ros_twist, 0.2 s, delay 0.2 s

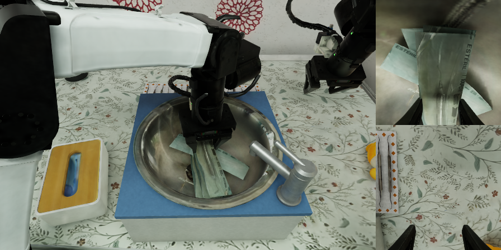R 417 -308 120, 33 -1 -94, -1 -100 1, 59. L 249 -10 90, 0 0 -100, 20 -98 0, 43. Camera -71 13 486, 70 3 -72, 3 -100 -2

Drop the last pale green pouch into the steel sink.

right_twist: {linear: {x: 0.000, y: 0.000, z: 0.000}, angular: {x: 0.00, y: 0.00, z: 0.00}}
right_gripper: {position: 0.060}
left_twist: {linear: {x: 0.007, y: -0.007, z: 0.000}, angular: {x: -0.01, y: 0.00, z: -0.01}}
left_gripper: {position: 0.040}
